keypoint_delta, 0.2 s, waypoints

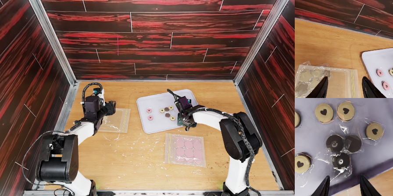R 219 868 519, 12 91 40, 98 -6 -17, 46. L -206 760 570, 21 49 85, 95 -31 -6, 53. Camera 899, 0 78 63, 100 0 0

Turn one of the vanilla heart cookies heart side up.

R500477500488488518497494516 L500501500504498501496501501
